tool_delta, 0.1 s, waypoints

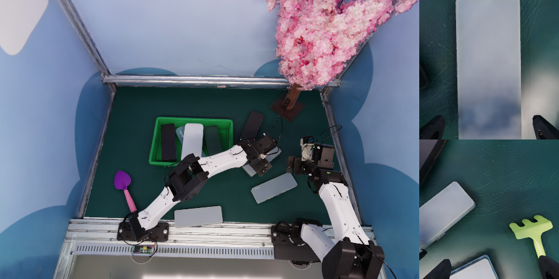R 369 871 354, 1 82 57, 100 0 -2, 91. L 214 948 389, 33 91 26, 62 0 -78, 91. Camera 989, 0 89 46, 100 0 0

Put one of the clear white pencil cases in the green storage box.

R500500500499500501501 L491501528500500500501
